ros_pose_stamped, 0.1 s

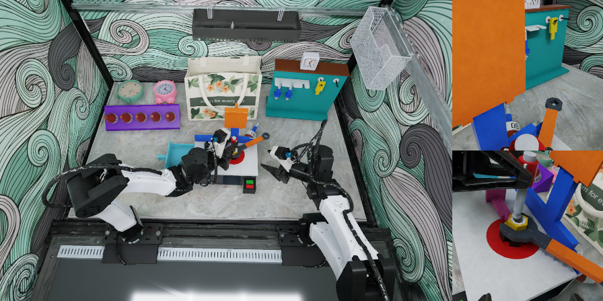R 218 -161 183, 52 80 -31, 85 -47 23, 54. L 267 -36 210, 75 -65 -10, -66 -75 0, 25. Camera -194 -12 931, 51 0 -86, 1 -100 1
right_pose: {position: {x: 0.2181, y: -0.1609, z: 0.1828}, orientation: {x: -0.660, y: -0.467, z: -0.547, w: 0.215}}
right_gripper: {position: 0.0535}
left_pose: {position: {x: 0.2675, y: -0.0363, z: 0.2097}, orientation: {x: 0.693, y: -0.261, z: 0.629, w: 0.235}}
left_gripper: {position: 0.0254}

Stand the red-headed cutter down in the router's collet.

right_pose: {position: {x: 0.2181, y: -0.1609, z: 0.1827}, orientation: {x: -0.660, y: -0.467, z: -0.547, w: 0.215}}
right_gripper: {position: 0.0541}
left_pose: {position: {x: 0.2693, y: -0.0374, z: 0.2031}, orientation: {x: 0.699, y: -0.261, z: 0.625, w: 0.228}}
left_gripper: {position: 0.0000}
